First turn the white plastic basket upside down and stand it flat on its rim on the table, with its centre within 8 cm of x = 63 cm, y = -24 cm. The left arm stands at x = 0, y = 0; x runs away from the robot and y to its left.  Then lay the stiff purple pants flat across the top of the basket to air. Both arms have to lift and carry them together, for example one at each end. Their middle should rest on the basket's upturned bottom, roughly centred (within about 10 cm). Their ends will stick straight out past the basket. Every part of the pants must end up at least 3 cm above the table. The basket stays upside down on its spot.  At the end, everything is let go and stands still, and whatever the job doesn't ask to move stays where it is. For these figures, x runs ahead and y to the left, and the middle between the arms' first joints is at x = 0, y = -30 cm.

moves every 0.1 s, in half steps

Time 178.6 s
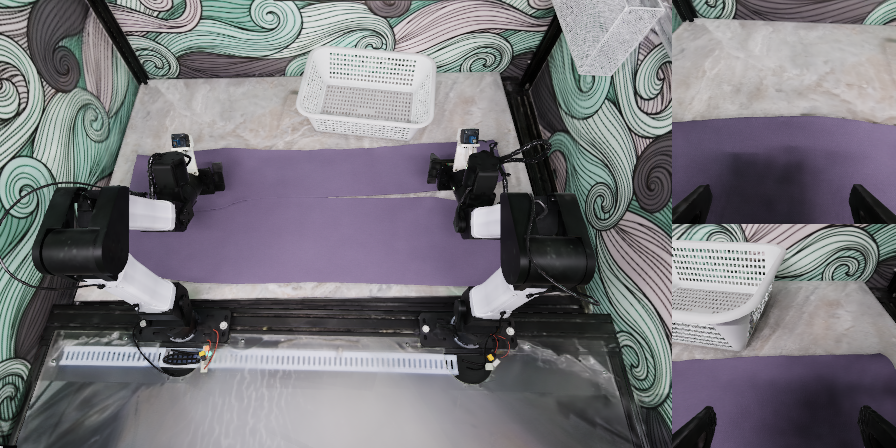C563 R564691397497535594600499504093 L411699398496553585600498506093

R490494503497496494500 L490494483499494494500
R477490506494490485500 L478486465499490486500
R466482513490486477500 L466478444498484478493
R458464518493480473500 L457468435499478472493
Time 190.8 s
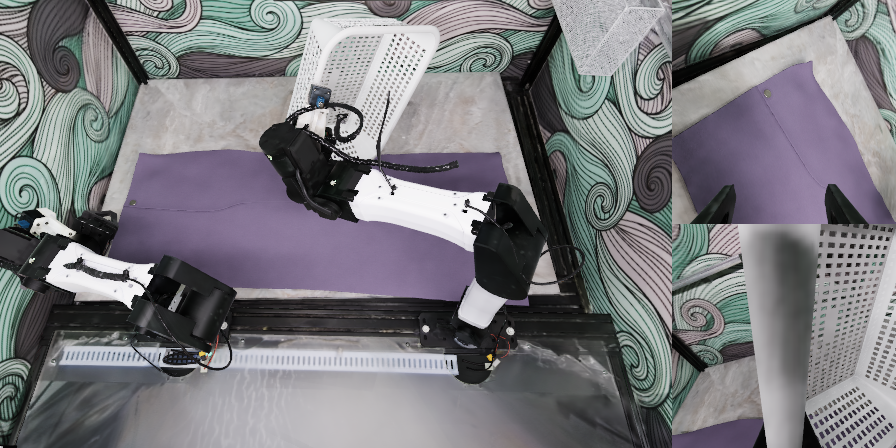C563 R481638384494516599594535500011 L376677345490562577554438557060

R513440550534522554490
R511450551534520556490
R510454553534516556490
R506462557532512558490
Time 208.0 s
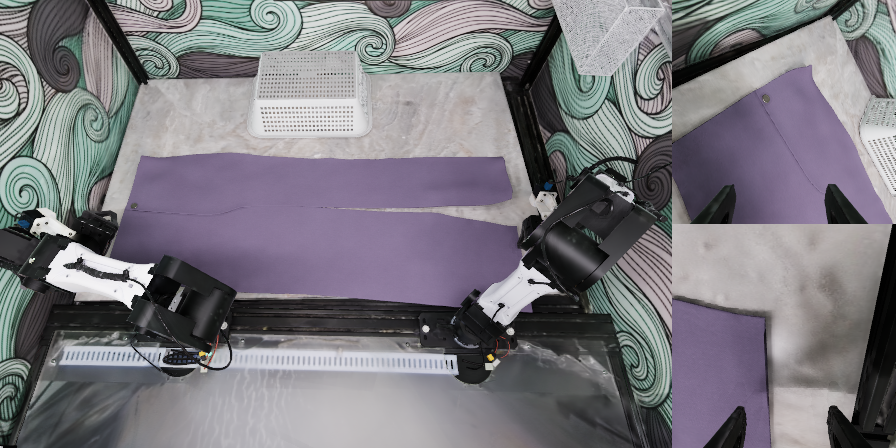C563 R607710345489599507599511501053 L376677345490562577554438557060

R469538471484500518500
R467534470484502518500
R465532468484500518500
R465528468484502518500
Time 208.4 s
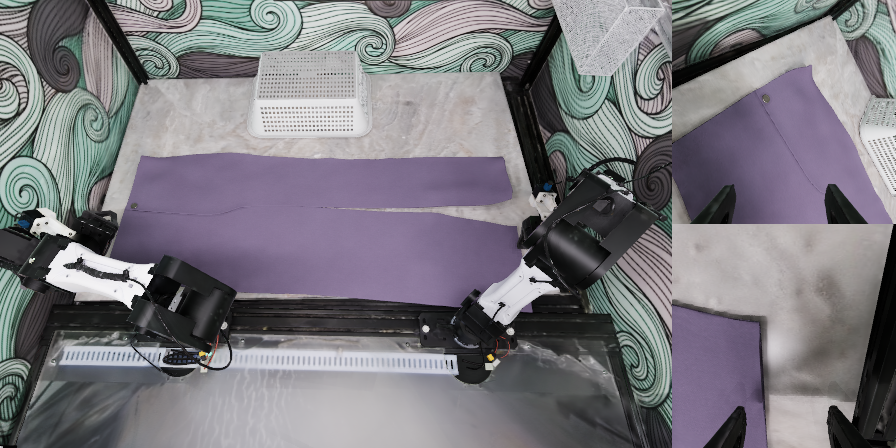C563 R608711345490599508599510501053 L376677345490562577554438557060

R465528468484500518500
R465528468484500518500
R465526468484502518500
R469522471486502517500
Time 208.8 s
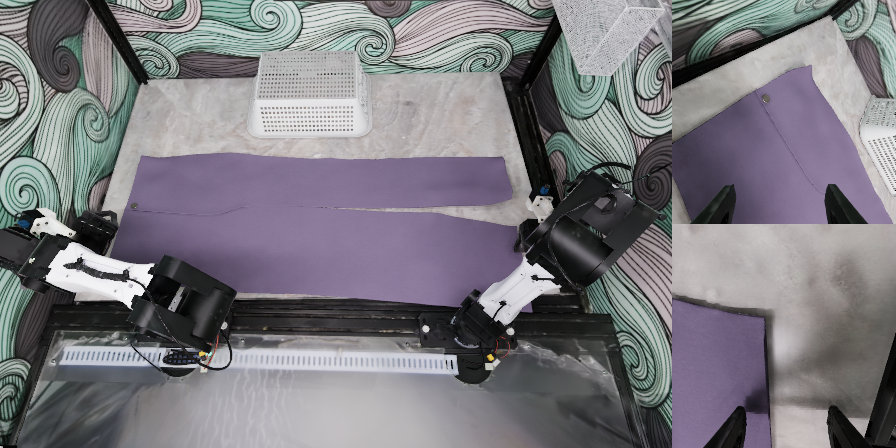C563 R606713343487599505599513500053 L376677345490562577554438557060

R476512479491502513500
R478510482491502511500
R478510482491502511500
R478510482491502511500
R478510482491502511500
R478510482491500511500
R478510482491500511500
R478510482491502511500
R478510482491502511500
R478510480491502511500
R478510482491502511500
R471506485491500511500
R467502490491500511500
R456500493491502511500
R446498496491502511500
R438498499493504511500
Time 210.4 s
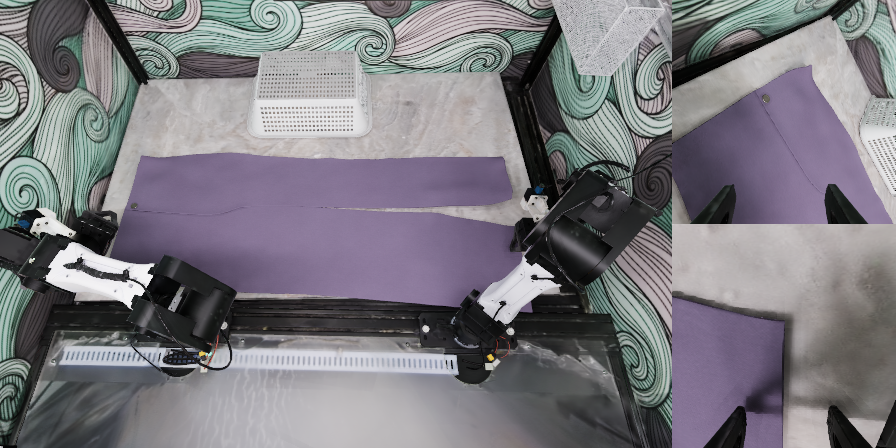C563 R603713344486599502599514501053 L376677345490562577554438557060

R434498501495504512500
R431498505497506510500
R430498511499506510500
R432498515499506510500
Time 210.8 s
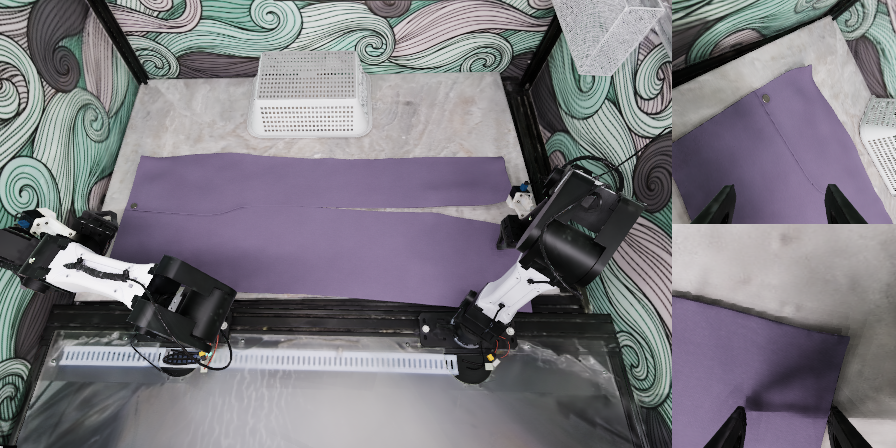C563 R596713346486599500599514502053 L376677345490562577554438557060

R436498519499508510500
R433498521501508510500
R431498523501508510500
R431498523503506510500
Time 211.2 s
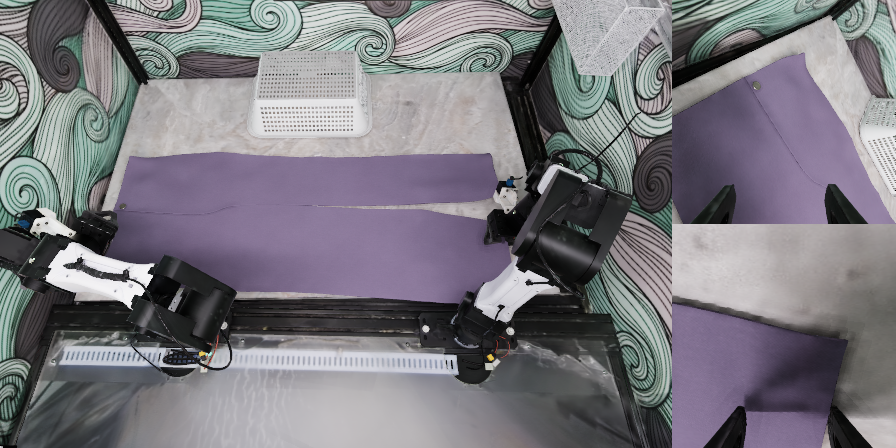C563 R589713349487599499599513502053 L376677345490562577554438557060

R431498525503506512500
R433498525503508512500
R433498525503508512500
R446498518503508512500
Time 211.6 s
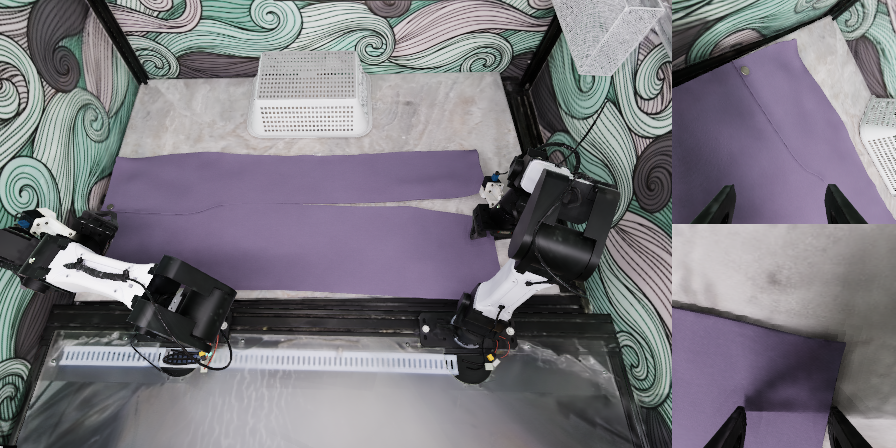C563 R581713352486599499599514502053 L376677345490562577554438557060

R452498515503508510500
R457498511503508510500
R457500511503506508500
R455500509503504510500
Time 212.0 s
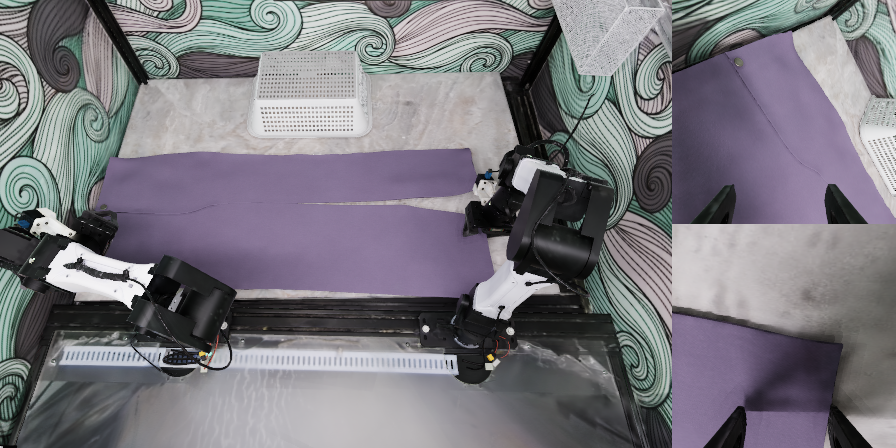C563 R578713354487599500599513500053 L376677345490562577554438557060

R457500507503504510500
R457500506503504510500
R457500504503504510500
R457500504501502512500
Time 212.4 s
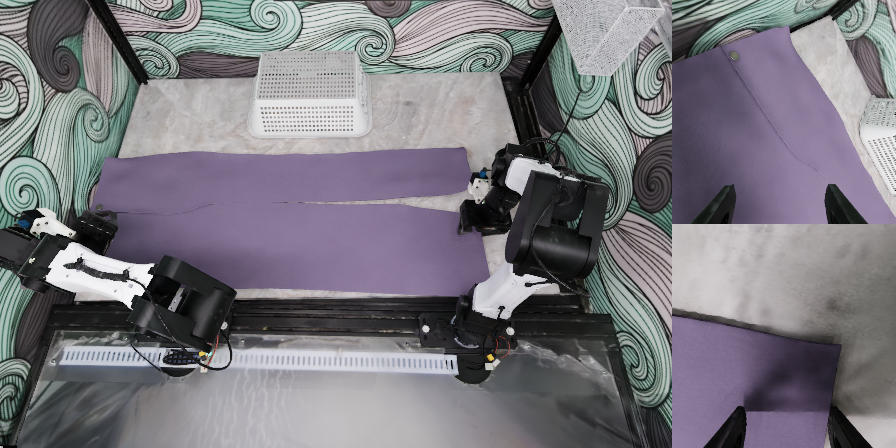C563 R575713355487599500599513500053 L376677345490562577554438557060

R460500502501502512500
R466500500501502512500
R470500501501504512500
R472500499501504512500
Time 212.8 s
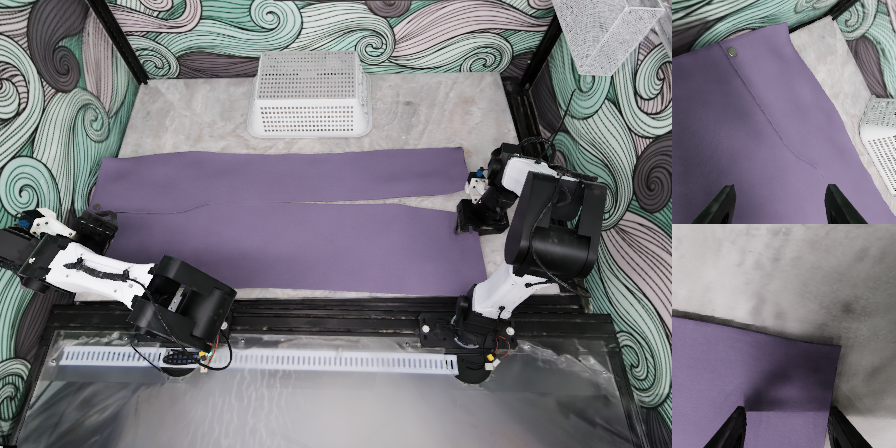C563 R573713355487599500599513500053 L376677345490562577554438557060

R474500499501502512500
R474500499501502512500
R474500499501500512500
R474500499501500510500
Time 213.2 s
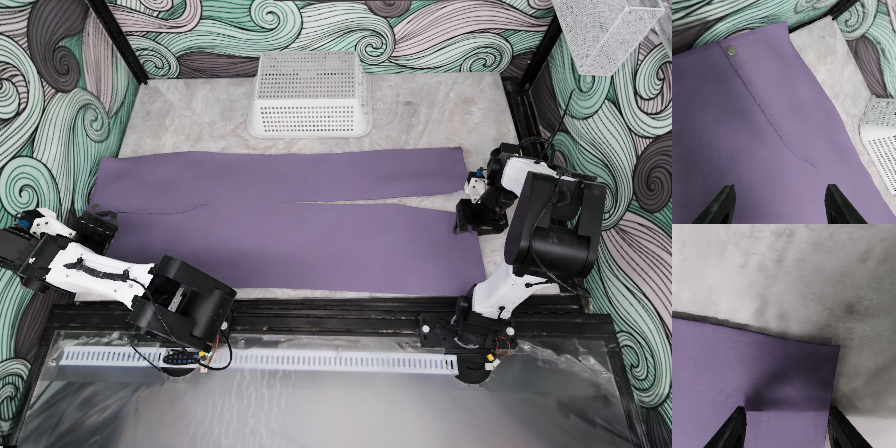C563 R573713355487599500599513499053 L376677345490562577554438557060

R478500498501500510500
R480500498501500510500
R482500498501500508500
R482500496499500510500
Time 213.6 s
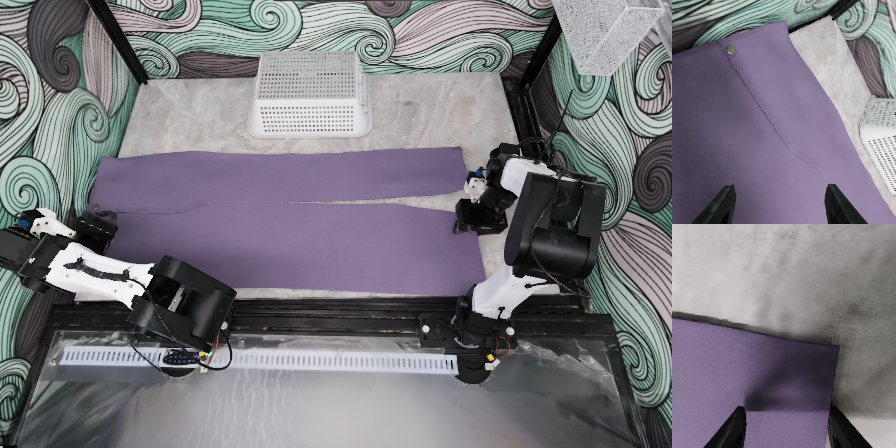C563 R572713355486599501599514499053 L376677345490562577554438557060

R482500498499500510500
R482500496499500510500
R482500498499500508500
R482500496499500508500
R482500496499500510500
R482500496499498510500
R482500496499498510500
R482502496499498510500 L497500494504496496500
R483504494499498508500 L494500485509494493500
R485500494499498526500 L494498481515492488500
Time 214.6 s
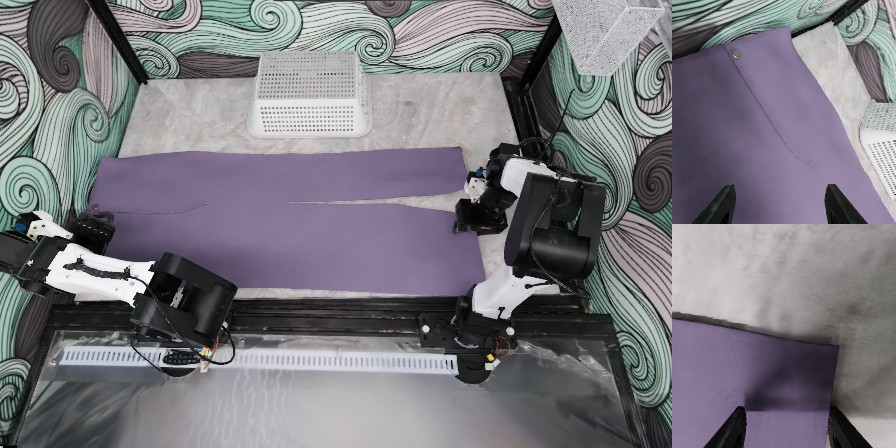C563 R572713355486599501599514498053 L374677344487561578552437558060

R485494494500498542500 L498500480518492484500
R485492494500498556500 L502500480522492480500
R485490494499496562500 L502502478525492476500
R487490493499492562500 L503500474529490475500
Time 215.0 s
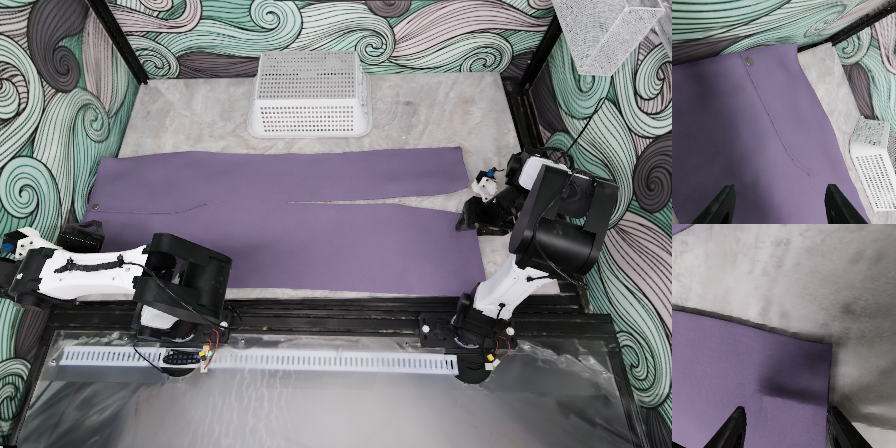C563 R573711356464593504593536495053 L371677338484556581542429557060

R487492493499490564500 L503500474533490473500
R487492491501488562500 L503494474535488474500
R489492491501488562500 L503490476537488476500
R489494491504488561500 L503488476537488478500
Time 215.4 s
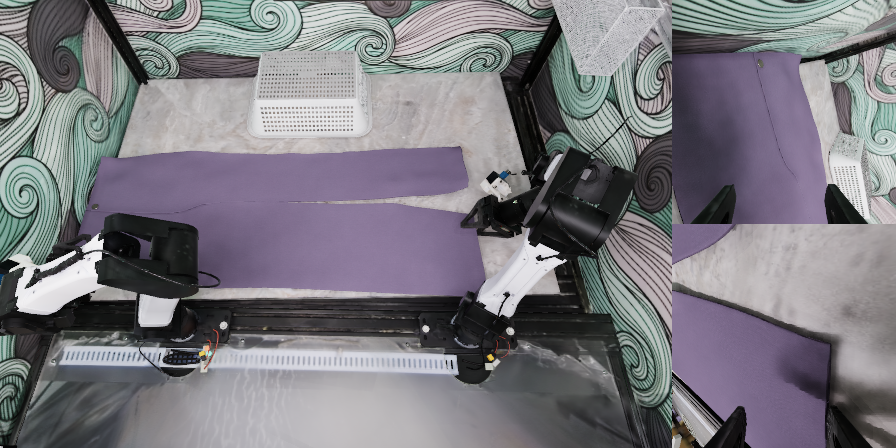C563 R574709356438578505578562495052 L368679332482547586525417550060

R489494489504490561500 L502484478534488480500
R491496489504490561500 L500486482532490481500
R491498487504490559500 L498486484530490483500
R494498485504488559500 L498492486526490485500
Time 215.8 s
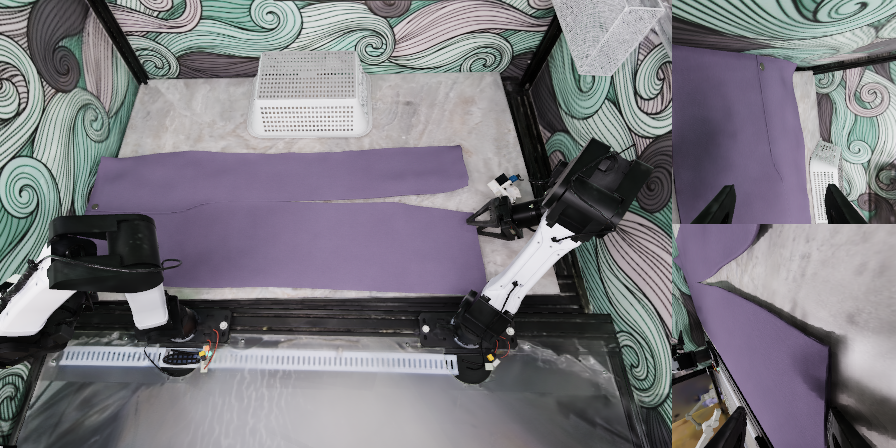C563 R574707357417555508555583496052 L367680327480538590513410541060

R496500483504488557500 L499496488524490484500
R488498481502486538500 L499502492522492486500
R500500500500500500500 L500500500500500500500
R500500500500500500500 L500500500500500500500
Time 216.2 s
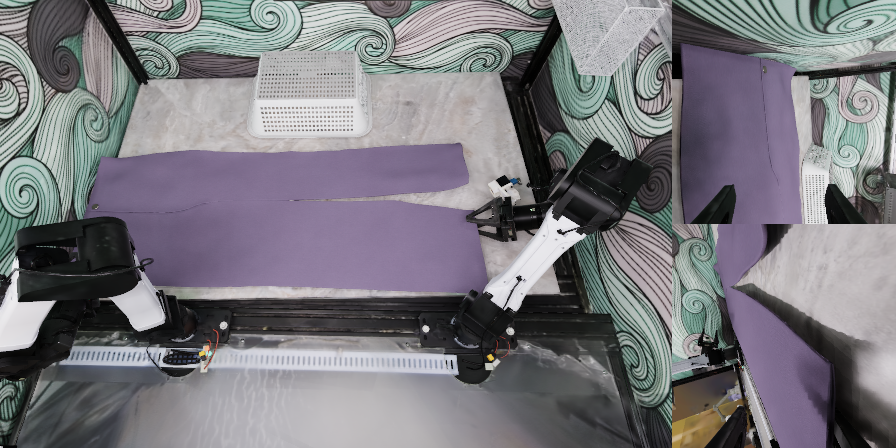C563 R572707358410543512542590495052 L366681325479535591509408538060

R505504494501500486500 L502496500
R509504495501494488500 L504500500503498494500
R509502493499494490500 L506500503503500492500
R509502493499492490500 L506500503503500492500
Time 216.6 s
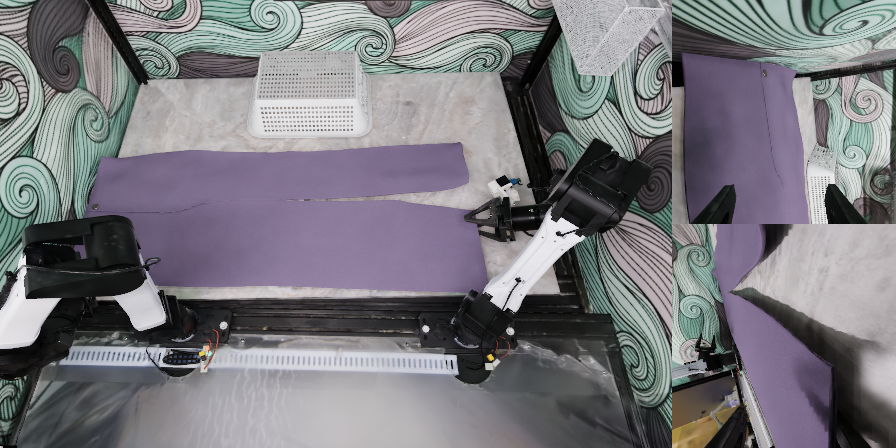C563 R572707359411544514544590494052 L365681325478536591512409539060

R511502491499492490500 L508500503503500490500
R511502491499492490500 L508500503505500490500
R507494491499496492500 L508504501505498488500
R503484490499500494500 L508510501507498487500
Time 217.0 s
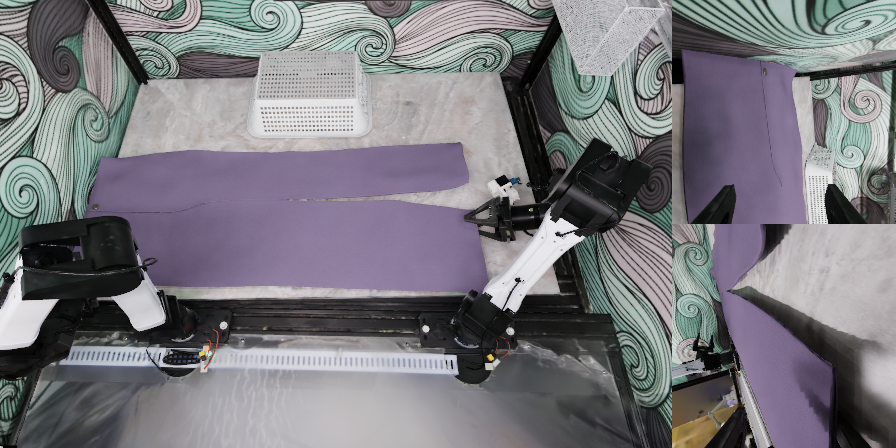C563 R572707359412546513545589495052 L365682325478535591510408538060

R499474492498512498500 L506514499507498487500
R493464491498524504500 L506518499507496487500
R495462493497538510492 L508520499509496487500
R496462500498550516492 L508522499509496489500
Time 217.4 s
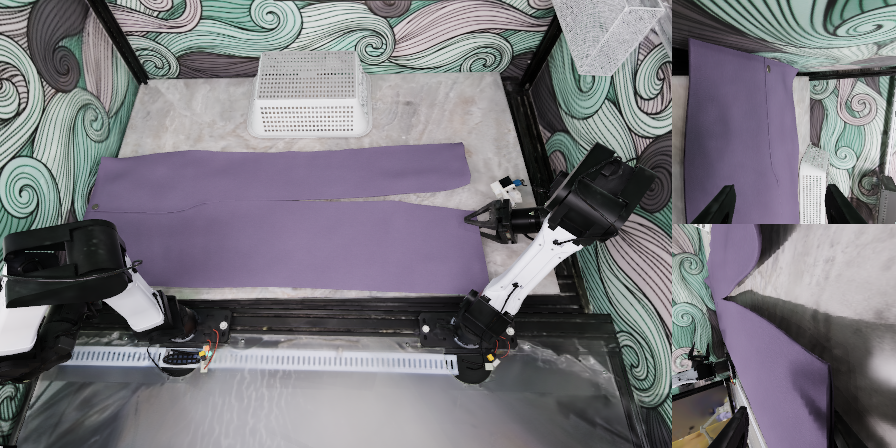C563 R572705357415549519549587494049 L365684325479534592504407536060

R501466510498558518485 L506526499509494487500
R506470517500560520489 L506526499509494489500
R512470523502562518490 L504522498509494491500
R513472526502562518495 L504520498509494491500
